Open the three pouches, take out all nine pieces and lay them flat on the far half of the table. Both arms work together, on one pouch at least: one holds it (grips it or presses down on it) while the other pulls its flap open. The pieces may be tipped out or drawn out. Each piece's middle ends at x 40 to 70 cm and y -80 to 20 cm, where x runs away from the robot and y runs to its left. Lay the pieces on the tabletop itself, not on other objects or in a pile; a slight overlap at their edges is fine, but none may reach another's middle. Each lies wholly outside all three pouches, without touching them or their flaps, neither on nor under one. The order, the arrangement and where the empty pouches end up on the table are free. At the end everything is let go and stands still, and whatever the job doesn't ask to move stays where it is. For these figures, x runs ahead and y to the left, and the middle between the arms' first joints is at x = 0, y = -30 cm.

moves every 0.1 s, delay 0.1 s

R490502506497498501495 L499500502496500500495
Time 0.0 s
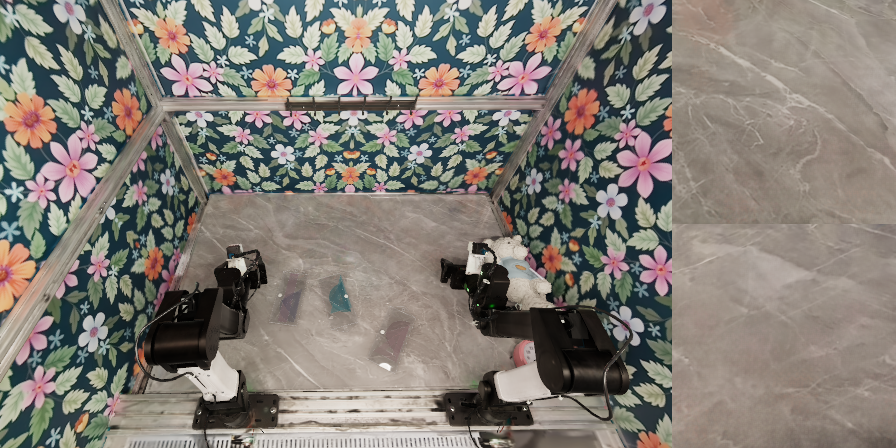C551 R594702373496539592599511500093 L429703377490531595600501510093

R480504511493497503495 L498500503492500499495
R468505517489495504492 L496496503488499499492
R462504520487495505492 L495490504487499499492
R462507518485496505492 L494491501484499498492
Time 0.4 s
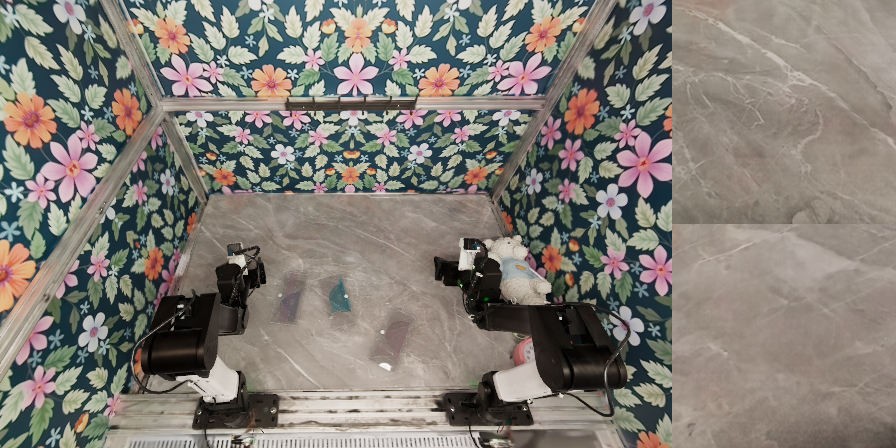C551 R587703376490544589599513505084 L429703377490538592599501510085

R461512512483497504492 L494496492480499498492
R461513508482497503492 L495498484478499497492
R460512505482497502492 L496496479478499497492
R460510502482498500492 L497492472478499497492
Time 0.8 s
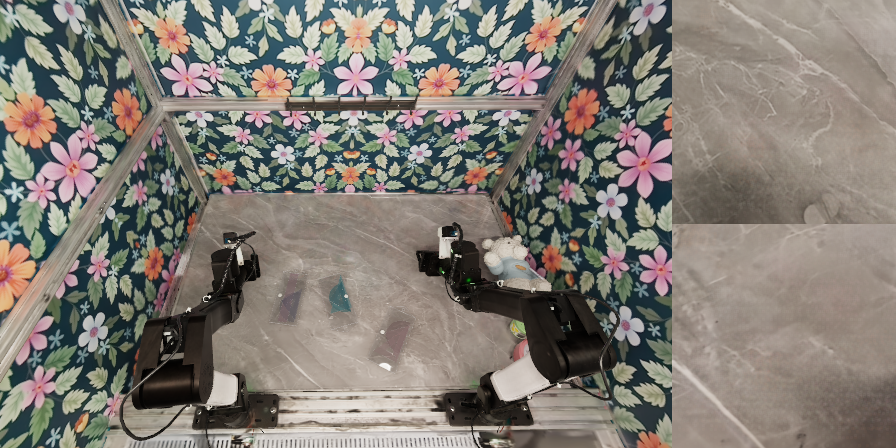C551 R572703381481555581598518511072 L428698377490551585599501511073

R460509498482498499492 L499490467478499497492
R460509496482498499492 L499488462478499497492
R462508491482499497492 L500486457478500497492
R462507488482499496492 L501486452478499497492
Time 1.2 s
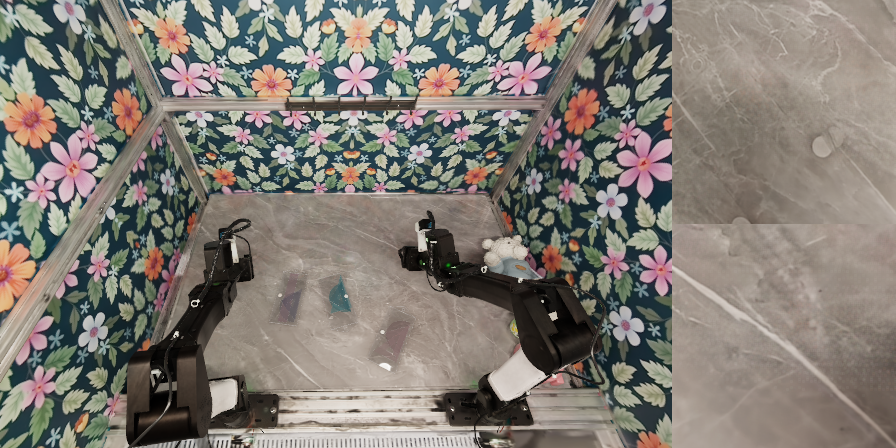C551 R557703382475566571597521514060 L427692369490565575599501512061

R462506485482499495492 L502485449479500497492
R464505482483499495492 L503485447480500497494
R467504480484499493492 L503485446481500497500
R469504477484499492495 L505485445482500497500
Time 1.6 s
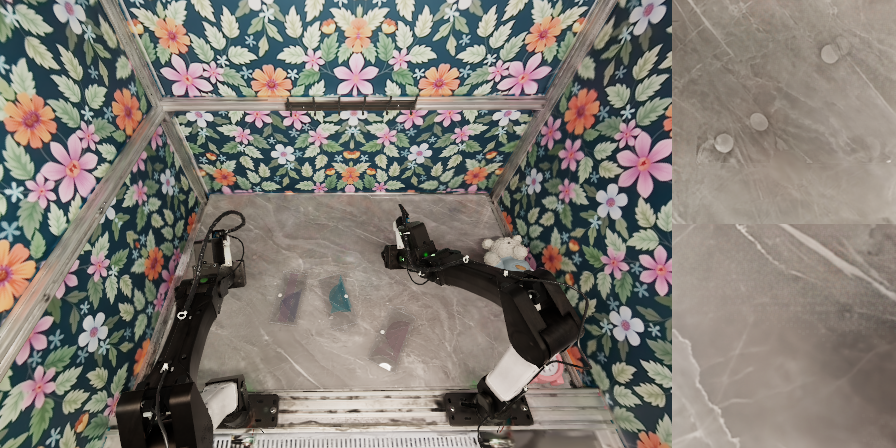C551 R542703379473576560596521517048 L427686357491577563599500513052

R481504483488501493500 L504490458486500498500
R483503480488501493500 L504490458488500498500
R482502476488500492500 L504489455488500498500
R474498474488499491500 L505483450488500498500
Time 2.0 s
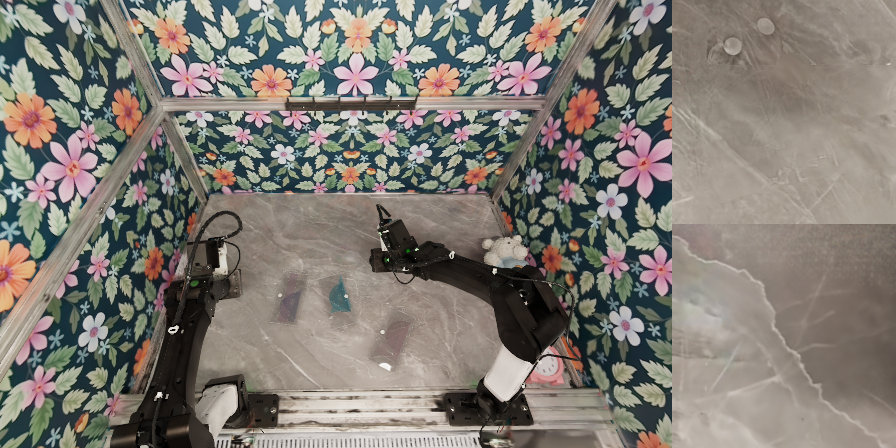C551 R533702374475583550597518518045 L428683345492585552599500514051

R480498479491499492500 L504484462491500498500
R484498476491500491500 L504488467492501498500
R487498473490500489500 L504493470491501498500
R482495469490500488500 L504492469492501498500
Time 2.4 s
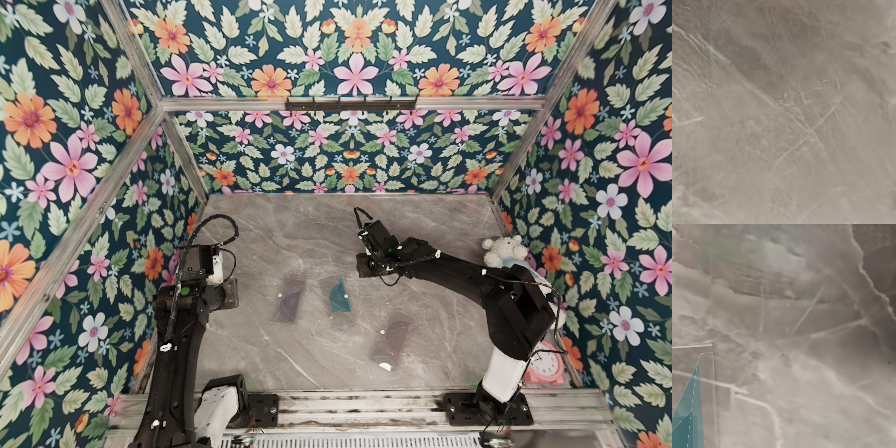C551 R524700367477588542597515521045 L429679335493589545599500515051

R480493464491498488500 L504490477495501499500
R486495464491499487500 L503492484
R494497469492500487500 L502494490
R499498476493501488500 L501494494
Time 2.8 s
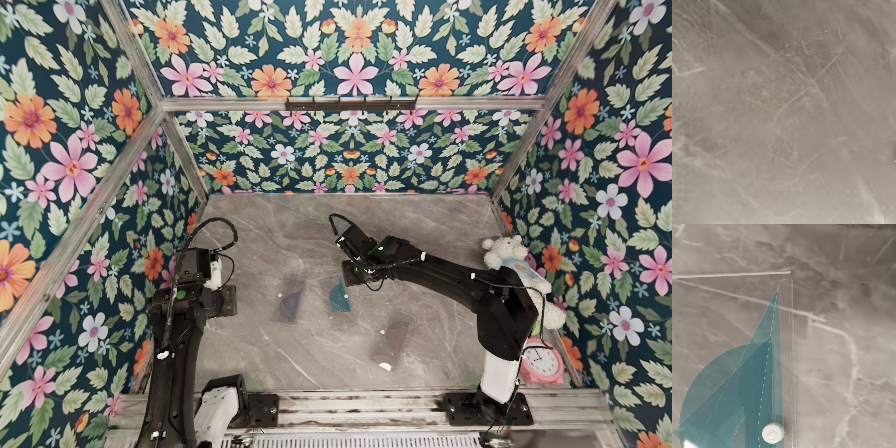C551 R514696357482592534596510525045 L430678330494591541599499515051

R502499480495501489500 L501493495
R503499483496501491500 L501493496
R503499486497501492500 L501494497
R503499489498501492500 L500497497
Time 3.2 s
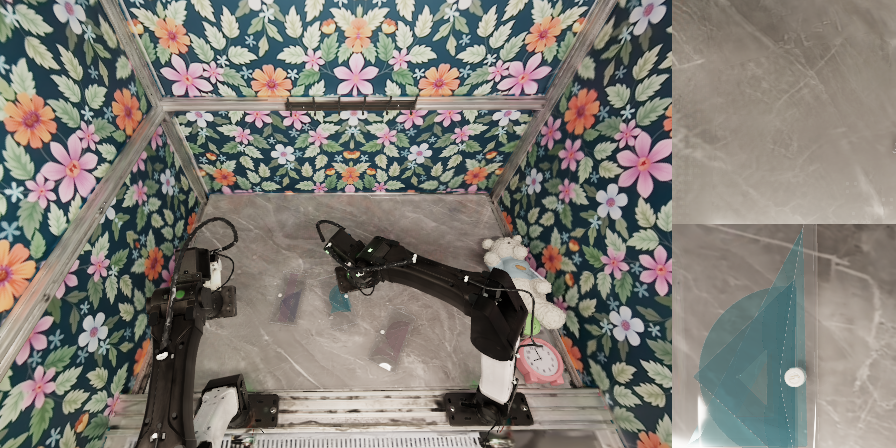C551 R512694351487595529597505526045 L430677329495591540599500514051

R502498491498501493500 L500499498
R502498491498501493500
R502498491499500494500
R502498491499500494500
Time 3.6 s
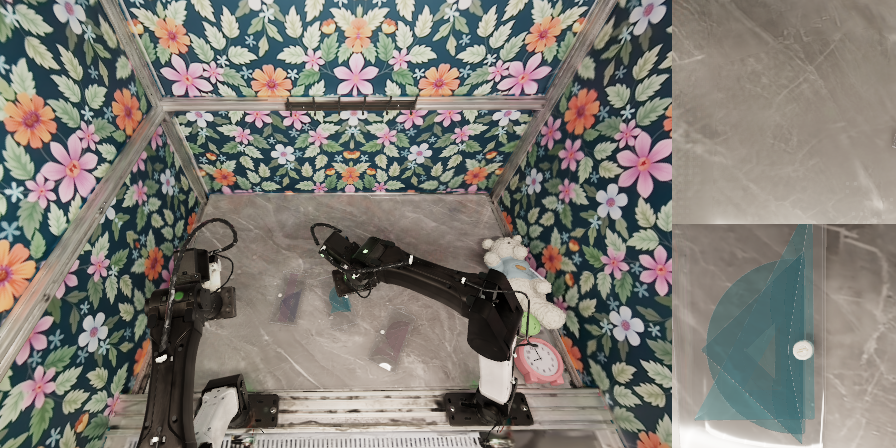C551 R511693348490596527596503526045 L430677328495591540599499514051

R503499494499501494500
R503499497500501495500
R504500499500501495500
R505501499500501495500
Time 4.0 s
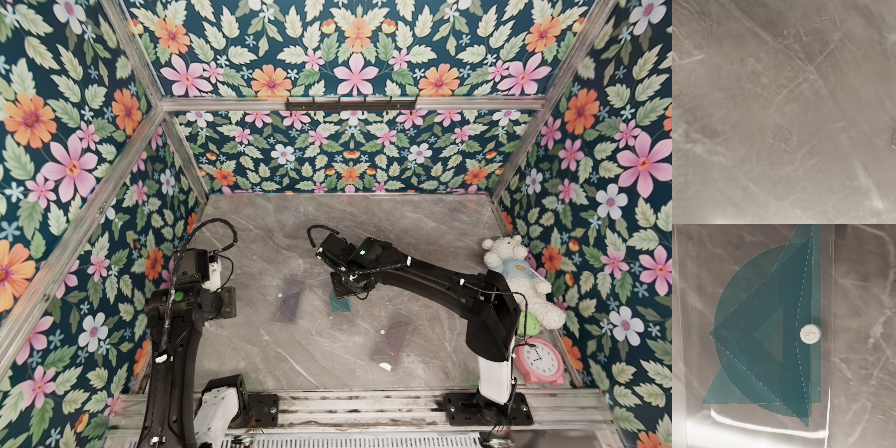C551 R510693347491596526596502527045 L430677328495591540599499514051

R504501499500501496500
R503501500501501496500
R503501500501501497500
R502500500
